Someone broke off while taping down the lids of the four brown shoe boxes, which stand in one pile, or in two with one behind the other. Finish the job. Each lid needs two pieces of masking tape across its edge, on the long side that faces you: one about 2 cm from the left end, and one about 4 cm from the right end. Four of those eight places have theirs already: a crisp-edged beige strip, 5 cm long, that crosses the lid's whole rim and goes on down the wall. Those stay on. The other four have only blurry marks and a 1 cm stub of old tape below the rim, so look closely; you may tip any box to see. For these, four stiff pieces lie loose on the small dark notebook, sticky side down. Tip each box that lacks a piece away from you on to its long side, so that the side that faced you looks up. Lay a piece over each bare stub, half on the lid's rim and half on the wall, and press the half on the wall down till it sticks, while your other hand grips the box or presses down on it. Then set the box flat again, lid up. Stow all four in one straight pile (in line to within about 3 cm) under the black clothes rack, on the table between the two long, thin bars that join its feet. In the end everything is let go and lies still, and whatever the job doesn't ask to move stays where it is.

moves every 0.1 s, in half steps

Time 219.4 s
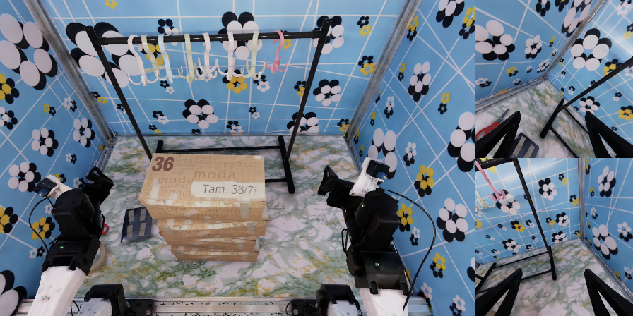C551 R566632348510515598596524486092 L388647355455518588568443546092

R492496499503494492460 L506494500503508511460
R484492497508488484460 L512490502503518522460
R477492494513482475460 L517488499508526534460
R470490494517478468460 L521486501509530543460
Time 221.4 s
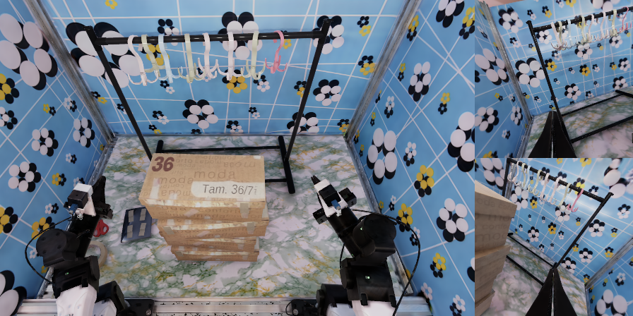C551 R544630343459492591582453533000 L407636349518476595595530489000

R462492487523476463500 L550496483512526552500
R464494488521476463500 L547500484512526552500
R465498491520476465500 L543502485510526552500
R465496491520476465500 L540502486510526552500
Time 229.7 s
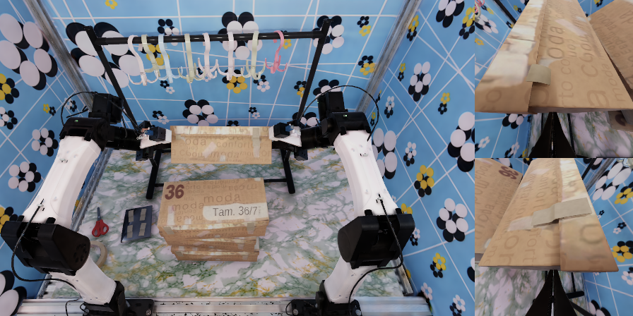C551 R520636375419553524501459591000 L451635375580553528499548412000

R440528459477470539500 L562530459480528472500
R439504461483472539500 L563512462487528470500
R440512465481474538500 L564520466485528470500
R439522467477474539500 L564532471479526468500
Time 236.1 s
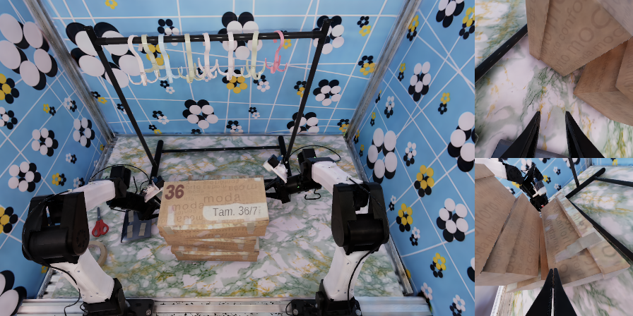C551 R515684364409542498521550584000 L431706361566573515548473417035

R499522508511500497500 L441506476491450528500
R502524507506500494500 L440506478490448530500
R505528504504500489500 L441508480490448530500
R505528504502500488500 L441508480490446530500
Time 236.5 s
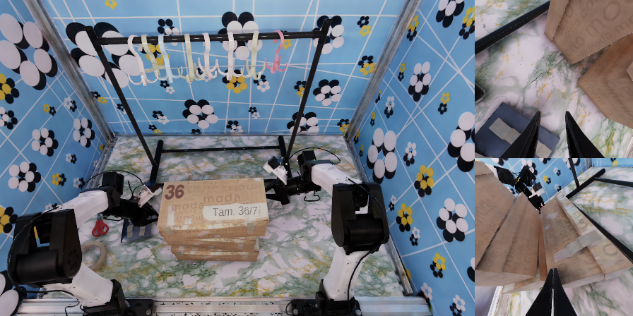C551 R515685364409541498521550584000 L424706355553582523570473434035

R505528504502500488500 L441508480488444530500
R505528504502500488500 L441508480488444530500
R505528504502500488500 L441506482488444530500
R505528504502500488500 L443508481488444530500
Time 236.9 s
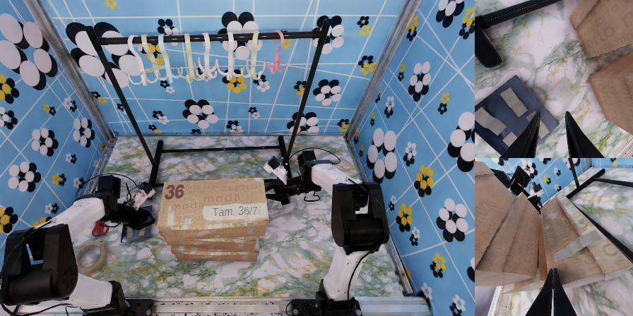C551 R515685364409541498521550584000 L418706352538589527586477454035

R507528504502502488500 L446508480488444530500
R507528504502502488500 L457508484492458525500
R507528504502500488500 L460508487492458525500
R507526504503500486500 L464506488494460525500
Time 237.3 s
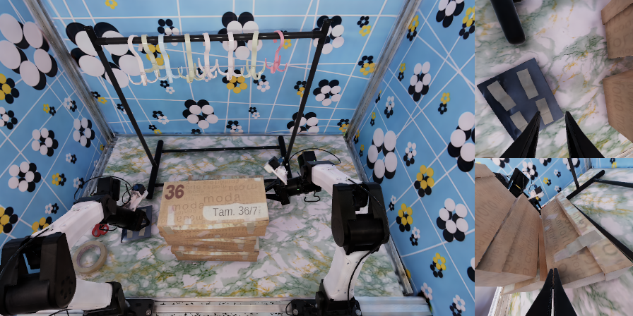C551 R515685364408540499521550584000 L413707350525593526595482474035

R507526504504500487500 L466506489494462523500
R507526504504500487500 L466504489494458525500
R507524504504500487500 L463506490493452527500
R507524504503500486500 L469504492496462524500
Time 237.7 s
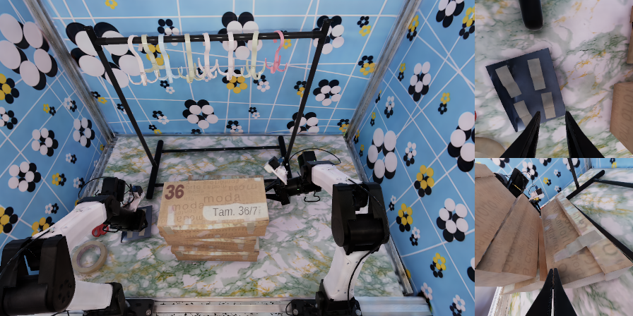C551 R515685364408540499521550584000 L411708348513596523599488490035

R507524504503500486500 L475504498498466525500
R507524504502500488500 L483504501498468525500
R507524504504500487500 L486502504499476521500
R507524504504500487500 L481500506503480518500
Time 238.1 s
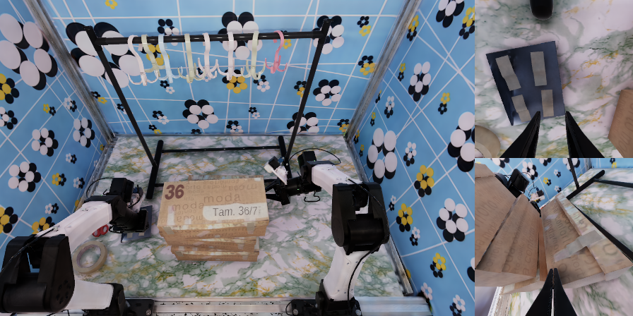C551 R515685364408540499521550584000 L412709346506598520600494500035

R507524504503500486500 L477496511506484515500
R507524504503500486500 L479492514508488513500
R507524504503500486500 L483492513509492511500
R507524504502500488500 L483492513509494511500
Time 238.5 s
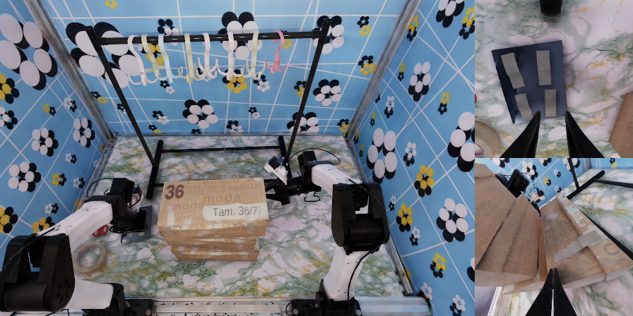C551 R515685364408540499521550584000 L410710346503598520600496504035

R507524504502500488500 L485492512507496511500
R507524504502500488500 L489492509506496506500
R507524504502500488500 L495494509507498504500
R507524504502500488500 L499494508
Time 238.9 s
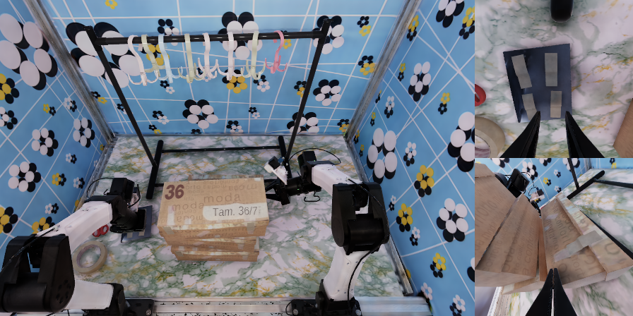C551 R515685364408540499521550584000 L409709347499598522600500507035

R507524504502500488500 L501496504
R507524504502500488500
R507524504502500488500
R507524504502500488500 L501502496
R507524504502500488500 L501504496
R507524504502500488500 L501504496
R507524504502500488500 L501504496
R507524504502500488500 L501504496
R507524504502500488500 L501504496
R507524504502500488500 L501502496
R507524504502500488500 L501502496
R507524504502500488500
R507524504502500488500
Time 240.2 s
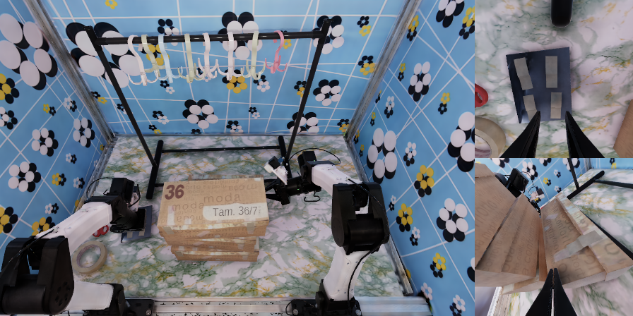C551 R515685364408540499521550584000 L408709348498597523600500507035

R507524504502500488500
R507524504502500488500
R507524504502500488500 L503502503
R507524504502500488500 L507506504500504500500
R507524504502500488500 L506510506
R507524504502500488500 L506516506500504500500
R507524504502500488500 L505516504
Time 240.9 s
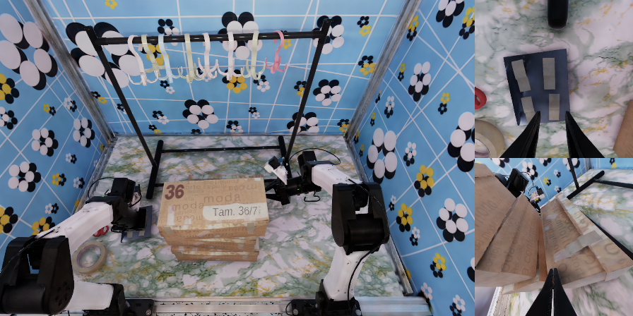C551 R515685364408540499521550584000 L409709348499597524600500505035

R507524504502500488500 L503520503
R507524504502500488500 L501522503
R507524504502500488500 L501526503
R507524504502500488500 L499528502
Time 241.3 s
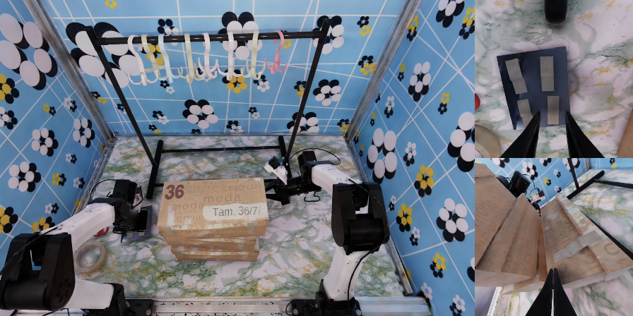C551 R515685364408540499521550584000 L410712348499597524600500505035

R507524504502500488500 L501520504
R507524504502500488500 L501518504
R507524504502500488500 L501520504
R507524504502500488500 L499518502
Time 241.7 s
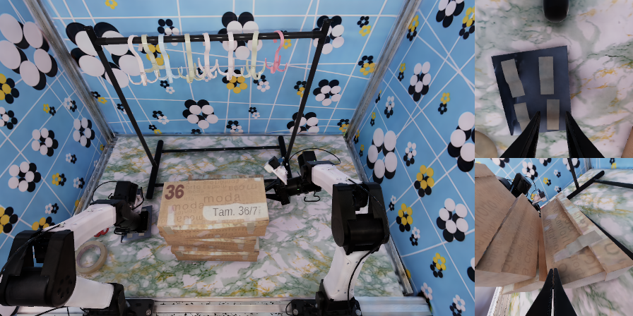C551 R515685364408540499521550584000 L410714348499597524600500505035

R507524504502500488500 L500520500
R507524504502500488500 L501520503
R507524504502500488500 L501520503
R507524504502500488500 L499522502
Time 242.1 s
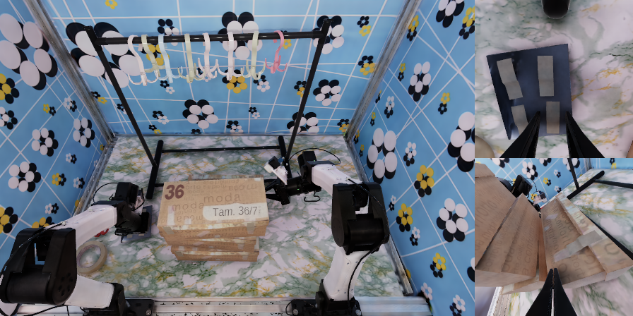C551 R515685364408540499521550584000 L410715348499597524600500505035

R507524504502500488500 L500500500500500500500
R507524504502500488500
R507524504502500488500
R507524504502500488500
R507524504502500488500 L500502500500500500477
R507524504502500488500 L500502500500500500477
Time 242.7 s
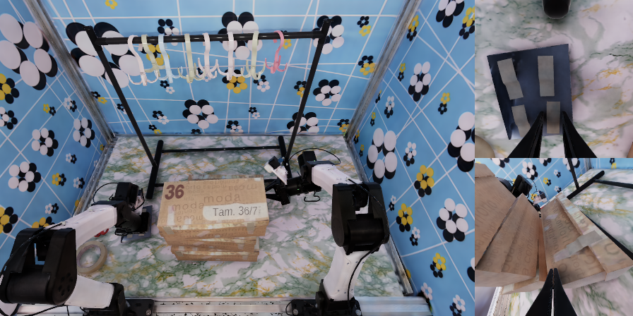C551 R515685364408540499521550584000 L410715348499597524600500505021

R507524504502500488500 L500500500500500500486
R507524504502500488500
R507524504502500488500
R507524504502500488500
R507524504502500488500 L500500500500500500506
R507524504502500488500
R507524504502500488500
R507524504502500488500
R507524504502500488500
R507524504502500488500
R507524504502500488500
R507524504502500488500
R507524504502500488500 L504480489492502493500
R507524504502500488500 L508460475483504488500
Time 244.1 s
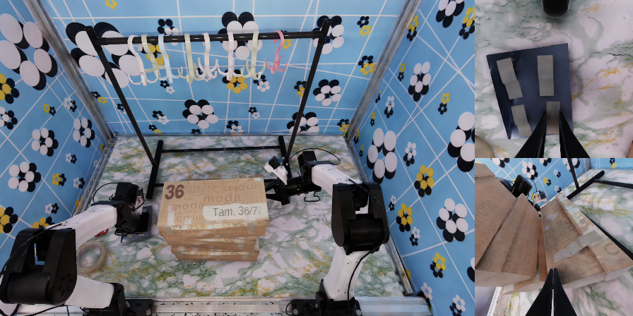C551 R515685364408540499521550584000 L410715347500597522600499504017

R507524504502500488500 L520424498482506479500
R507524504502500488500 L527394526483506475500
R507524504502500488500 L539386553489504477500
R507524504502500488500 L548398554485504480500
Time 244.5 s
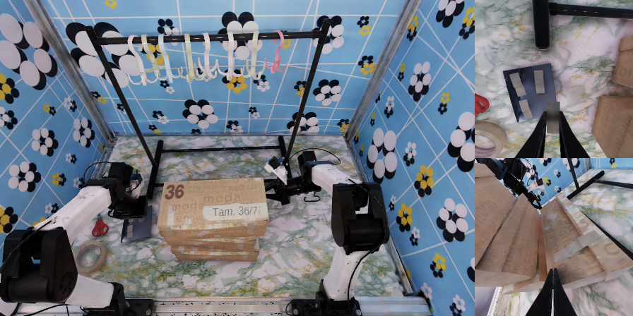C551 R515685364408540499521550584000 L414698356510597522599490502017

R507524504502500488500 L559420545482502485500
R507524504502500488500 L570428544481502487500
R507524504502500488500 L580432545484500492500
R507524504502500488500 L583436549487496494500
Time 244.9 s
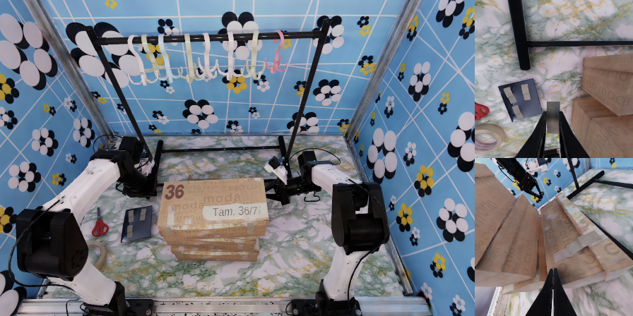C551 R515685364408540499521550584000 L425685367515597518599485498017

R507524504502500488500 L580450539489494496500
R507524504502500488500 L572464530490492499500
R507524504502500488500 L563474525491492503500
R507524504502500488500 L565482528494492504500
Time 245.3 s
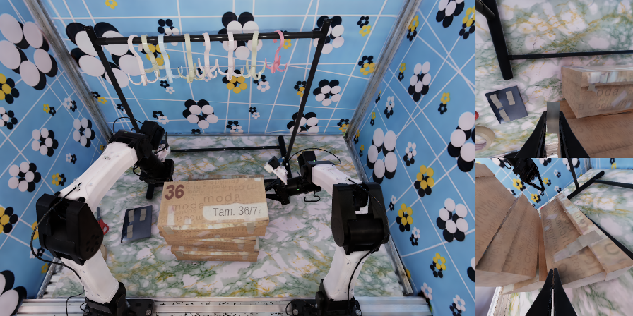C551 R515685364408540499521550584000 L439678374517597517598483497017

R507524504502500488500 L563486532500490506500
R507524504502500488500 L558492530502490507500
R507524504502500488500 L542494525502490507500
R507524504502500488500 L532506519503490509500
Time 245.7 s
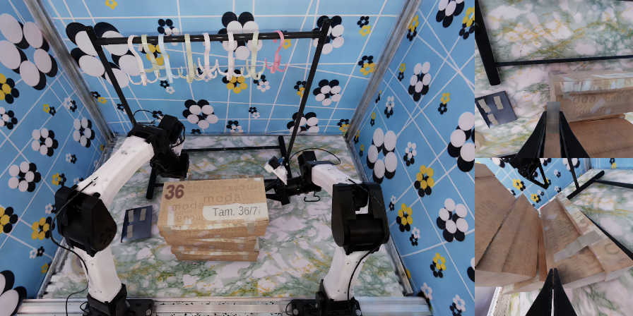C551 R515685364408540499521550584000 L450676378516597519599484497017

R507524504502500488500 L525514513503492509500
R507524504502500488500 L522520509503492509500
R507524504502500488500 L520520511503494509500
R507524504502500488500 L515520513504494508500
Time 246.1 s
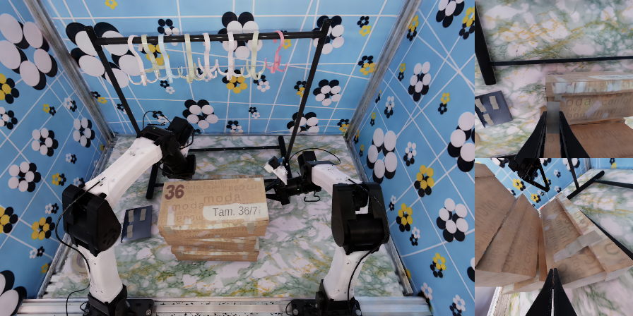C551 R515685364408540499521550584000 L454677377513597520599487498017

R507524504502500488500 L512520515502494507500
R507524504502500488500 L511520512502496507500
R507524504502500488500 L511522512502496507500
R507524504502500488500 L513520511502496507500
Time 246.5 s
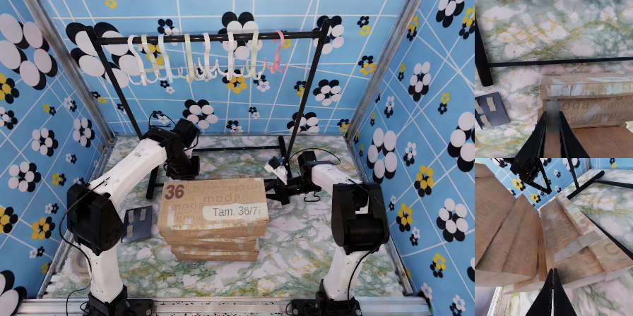C551 R515685364408540499521550584000 L457678378511597522599489498017

R507524504502500488500 L509518511502496507500
R507524504502500488500 L503518511500496506500
R507524504502500488500 L498514512501496504500
R507524504502500488500 L496510511
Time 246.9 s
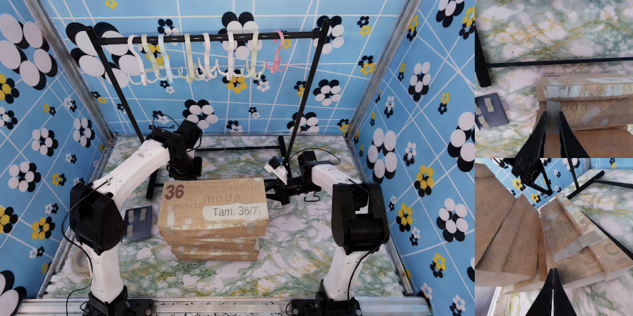C551 R515685364408540499521550584000 L458679378511597522599490498017

R507524504502500488500 L497510509
R507524504502500488500 L495510509
R507524504502500488500 L497508508
R507524504502500488500 L498506506
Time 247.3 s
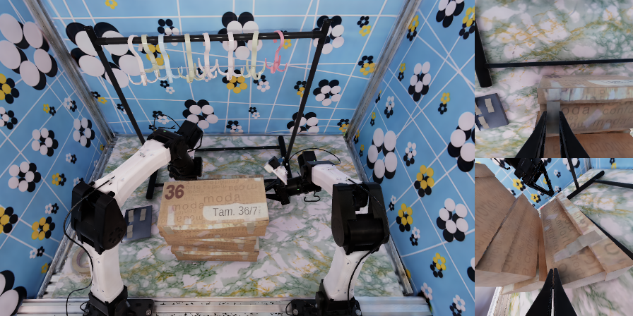C551 R515685364408540499521550584000 L458681379509597522600491499017

R507524504502500488500 L499502504
R507524504502500488500 L499496504
R507524504502500488500 L501494503
R507524504502500488500 L502496501
R507524504502500488500 L502496501
R507524504502500488500 L501496503
R507524504502500488500 L501496503
